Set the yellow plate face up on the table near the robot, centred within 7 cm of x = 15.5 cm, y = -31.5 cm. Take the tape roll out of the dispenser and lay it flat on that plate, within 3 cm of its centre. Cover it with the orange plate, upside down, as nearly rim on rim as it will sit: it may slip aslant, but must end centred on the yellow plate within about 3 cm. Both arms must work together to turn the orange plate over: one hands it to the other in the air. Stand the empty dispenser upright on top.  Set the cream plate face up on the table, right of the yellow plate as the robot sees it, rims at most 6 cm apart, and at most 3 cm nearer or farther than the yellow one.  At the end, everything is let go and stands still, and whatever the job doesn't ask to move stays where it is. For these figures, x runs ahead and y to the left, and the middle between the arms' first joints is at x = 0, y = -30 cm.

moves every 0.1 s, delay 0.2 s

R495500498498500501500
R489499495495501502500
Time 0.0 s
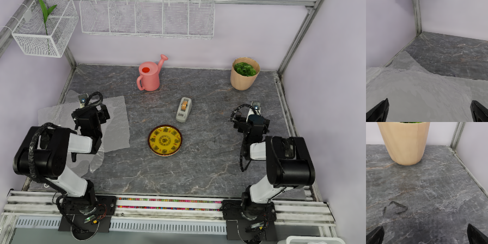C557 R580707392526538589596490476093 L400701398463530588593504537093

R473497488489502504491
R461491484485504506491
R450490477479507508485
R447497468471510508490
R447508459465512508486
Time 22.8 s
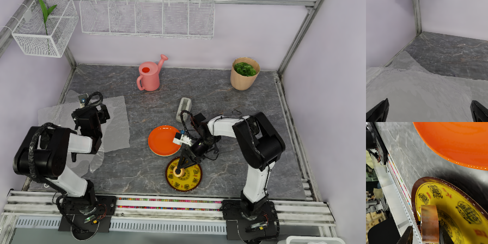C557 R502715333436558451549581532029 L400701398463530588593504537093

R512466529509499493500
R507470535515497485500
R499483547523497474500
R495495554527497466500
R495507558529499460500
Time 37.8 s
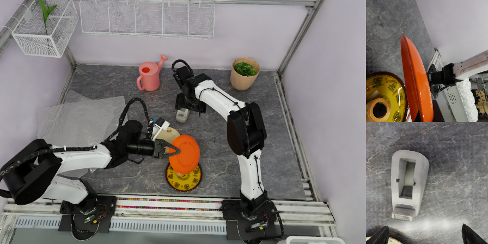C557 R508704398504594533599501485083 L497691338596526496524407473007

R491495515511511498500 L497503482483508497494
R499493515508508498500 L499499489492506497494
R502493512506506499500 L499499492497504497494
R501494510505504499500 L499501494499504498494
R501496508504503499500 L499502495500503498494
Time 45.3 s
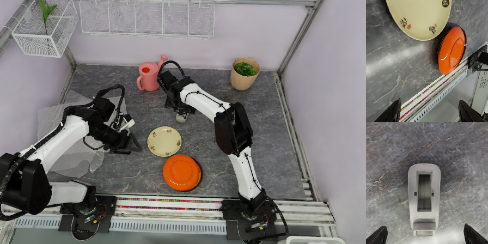C557 R503704402512589543596499473085 L457695342563577488575436486066

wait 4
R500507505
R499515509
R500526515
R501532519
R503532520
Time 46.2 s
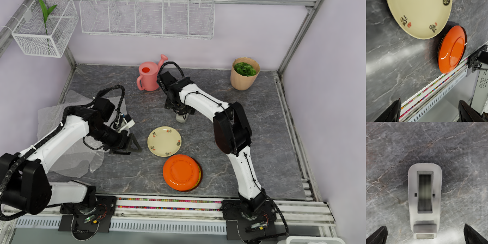C557 R502708403513590542596499473085 L457695342563577488575436486066

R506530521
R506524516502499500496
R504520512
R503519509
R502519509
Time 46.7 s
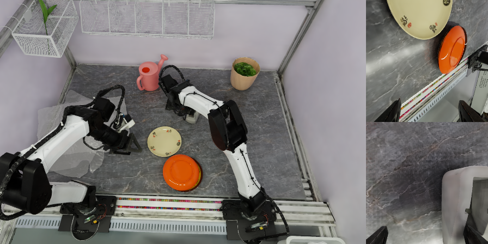C557 R503715407514589543596498473082 L457695342563577488575436486066

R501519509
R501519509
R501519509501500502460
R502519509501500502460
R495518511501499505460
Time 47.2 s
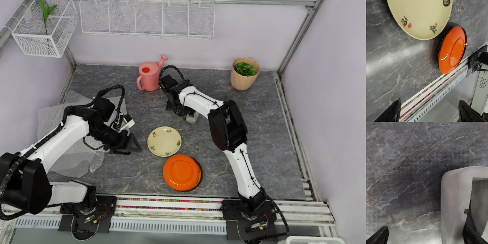C557 R505715407517589543596495473063 L457695342563577488575436486066

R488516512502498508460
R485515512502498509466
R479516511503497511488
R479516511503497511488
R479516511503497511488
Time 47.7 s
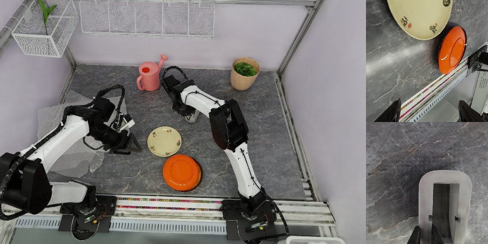C557 R510715407523588541595489471013 L457695342563577488575436486066

R479516511503497511490
R479516511503497511490
R479516511503497511490
R479516511503497511490
R479516511503497511490
R479516511503497511490
R479516511503497511490
R479516511503497511490
R479516511503497511490
R479516511503497511490
R479516511503497511490
R479516511503497511490
R479516511503497511490
R500500500500500500490
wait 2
R498501500
R498501500500500501514
R498501500500500501513
R499501500500500501511
R498500501
R498500501
R498500501
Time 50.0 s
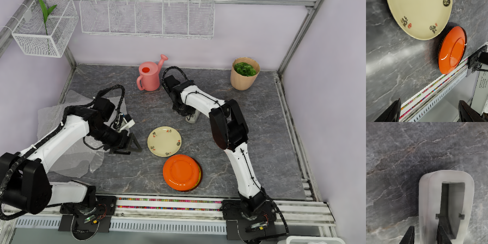C557 R510716407523589540595489471025 L457695342563577488575436486066

R497494499
R497487498
R496476495
R496465492
R501464489501500501509
R509468485501501500509
R515474485501503501523
R516479487501505503519
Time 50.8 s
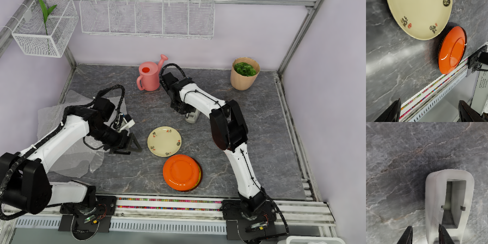C557 R507710406520589541596491472034 L457695342563577488575436486066

R514485490502505504527
R513488493502506505518
R512488494503506505525
R510485496504506506517
R510484498504506505509
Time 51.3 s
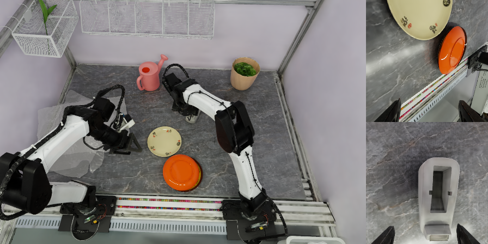C557 R509709401517590540595495470077 L457695342563577488575436486066

R510484500504505503500
R510485501503504502500
R511487500502503500500
R511487499502503500500
R510488499502503500500
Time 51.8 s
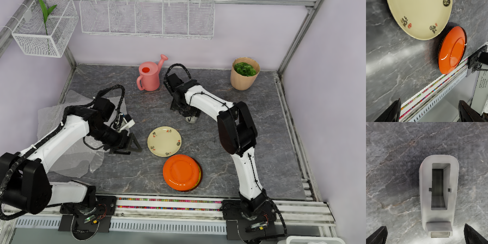C557 R509708401515590541594500467085 L457695342563577488575436486066

R507492499
R505498499
R504502499
R503502499
R503502500
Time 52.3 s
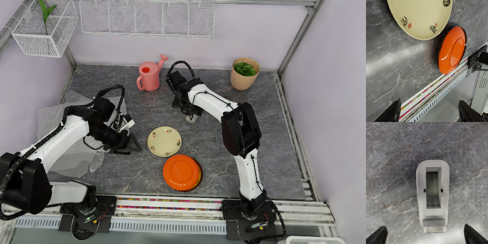C557 R511704401514590542594502465085 L457695342563577488575436486066

R502502500
R501502500
hold
hold
hold
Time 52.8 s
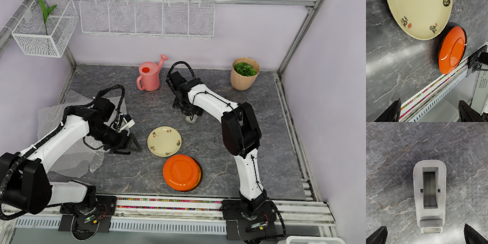C557 R512704401516589542594500465085 L457695342563577488575436486066

R503507505500498499500
R507514510500497499500
R509524516500497499500
R508531521500497499500
R502536522500496500500
R499541520499496500500
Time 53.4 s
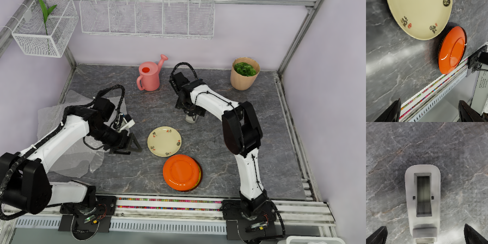C557 R516708403517589543593499464085 L457695342563577488575436486066

R497535514499496500495
R495527512500496501495
R493517508500496502500
R493513505499497502500
R494512503499497501500
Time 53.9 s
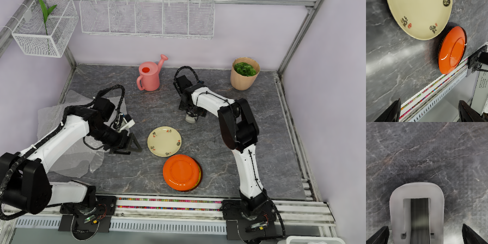C557 R518717408518588543594498465081 L457695342563577488575436486066

R494513501498497501500
R494513501498497501460
R495513500497497501460
R496512500497498501460
R498511499497498500460
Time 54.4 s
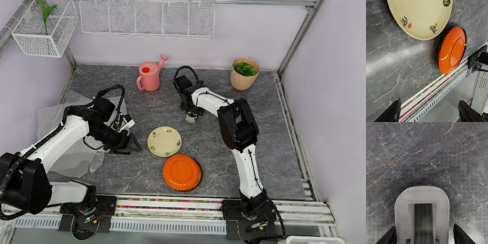C557 R517717409516588545594500466053 L457695342563577488575436486066

R498511499497498500460
R498510499497498500460
R497510499
R498510499
R498510499
R497510499
R498510499
R498510499
R498510499
R497510499
R497510499
R498510499
R498510499
R497510499
R498510499
R498504498
R498498496
R498481492
R498464489
R497447482
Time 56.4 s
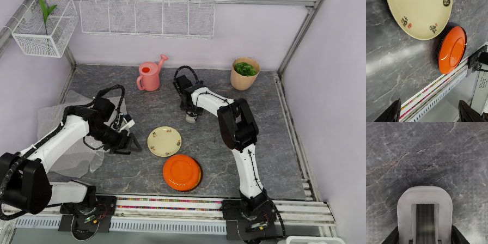C557 R517717409516588544594499467053 L457695342563577488575436486066

R498431479501498501490
R497426468505492503490
R493421456509487505490
R492427443511481507490
R491440437510478506490
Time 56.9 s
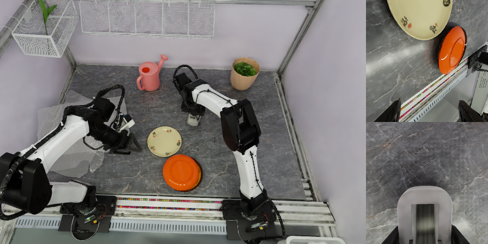C557 R518708399516592537596495473053 L457695342563577488575436486066

R491453436510476506490
R489459439510476507490
R488464440511476508490
R488467442511476510490
R488475441511476510490
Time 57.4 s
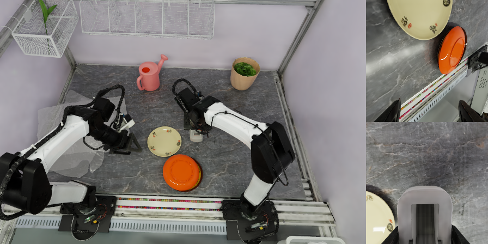C557 R517697369502591541600497503053 L457695342563577488575436486066

R488481441511476510490
R488488440510476510490
R488491441509477511490
R488492446509480511490
R487491451509482511490
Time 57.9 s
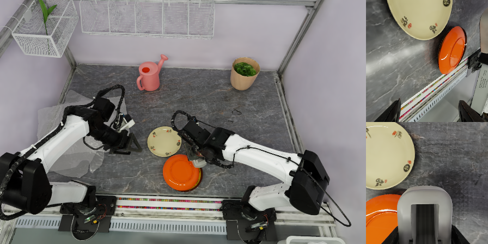C557 R515699341484589542593499538053 L457695342563577488575436486066

R488488468508488511490
R490485482507495511490
R491482498507501511490
R492480505507504511490
R492480507507504511490
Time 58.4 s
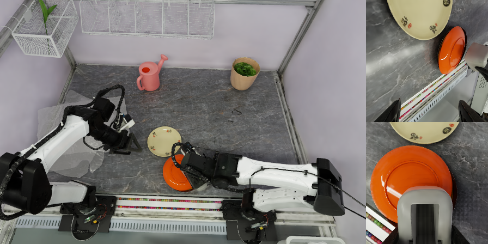C557 R513702324473589538582500558053 L457695342563577488575436486066

R492480507506504511490
R491480507506503511490
R491480506506503510490
R492482506505503509490
R494488504503502506490
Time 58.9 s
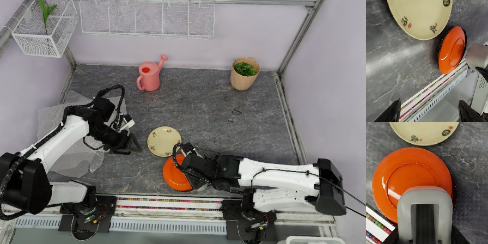C557 R513701325470586541582502557053 L457695342563577488575436486066

R496493503502502504490
R497495502
R497496501
R498497500
R498498500
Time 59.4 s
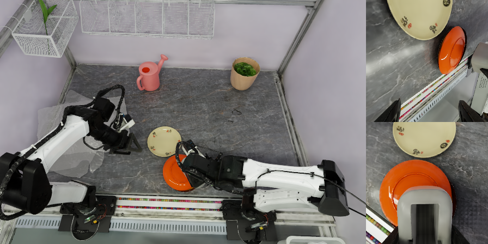C557 R512698326467583545584504555053 L457695342563577488575436486066

R499498500
R499498500
R499498500
R499498500
R499498500
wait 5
R496504501
R493507503
R486514506
R480521509
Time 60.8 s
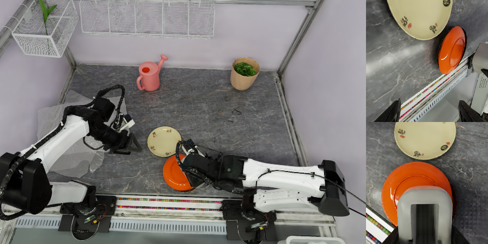C557 R511698326466583545584505555053 L457695342563577488575436486066

R480524509
R484524508
R491522504
R497524501
R502525499498498497490
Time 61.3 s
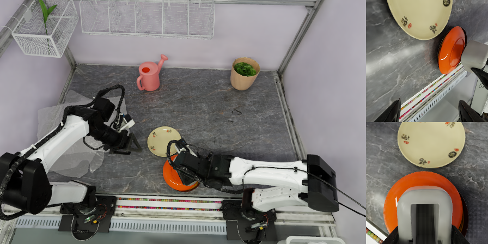C557 R503702330465582546584505554053 L457695342563577488575436486066

R504525498498498497490
R504521498498499497490
R504517498498499497490
R504515498497499497490
R505514498497499497490
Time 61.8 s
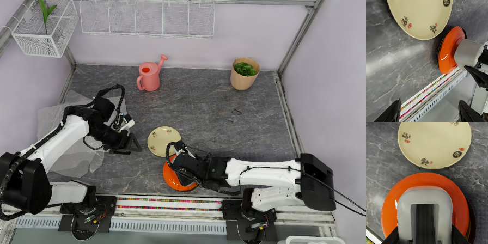C557 R503706330465581546583505555053 L457695342563577488575436486066

R506514498497499497490
R506514498498499496490
R505513498498499496490
R504509498499499497490
R502504499
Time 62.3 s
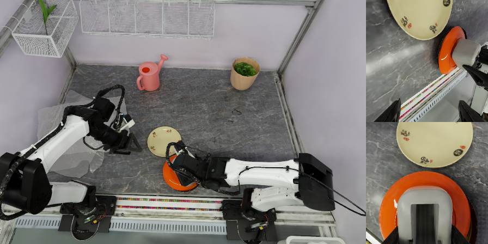C557 R503708330466583545583504555053 L457695342563577488575436486066

R503504499
R504504498
R504504498
R504504498
R504504498
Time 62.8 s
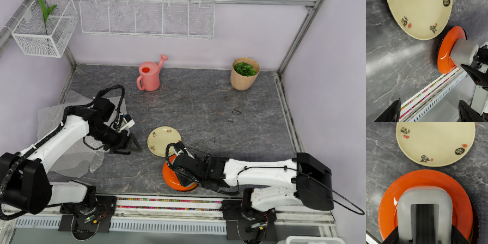C557 R503708330465582545583505556053 L457695342563577488575436486066

R504504498
R504503499
R504503499
R504503498
R504503499499500498530
R504503499499500498530
R503503499499500498525
hold
R497497501
R497497501
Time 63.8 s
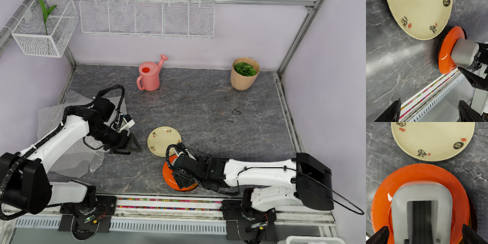C557 R505710329467584544583503556081 L457695342563577488575436486066

R497491500
R497485500
R498469499
R498455498
R499446497501500503500
R503446497
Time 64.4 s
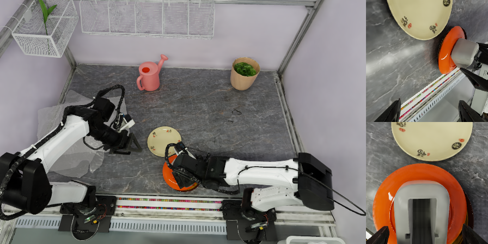C557 R504704330468584544583503556081 L457695342563577488575436486066

R505459510495504497492
R504469523489507493492
R501484544481511488480
R498496555475511485484
R496511554473509486479
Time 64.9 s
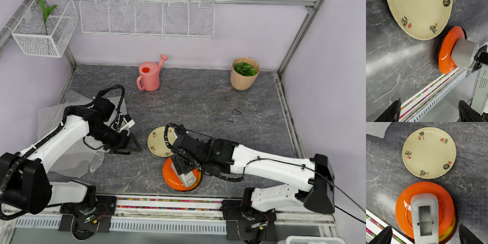C557 R503686338472587541588507547067 L457695342563577488575436486066

R495520547472507487487
R496534536474505489484
R496543532477505491490
R498548524480504492488
R497546521483504494493
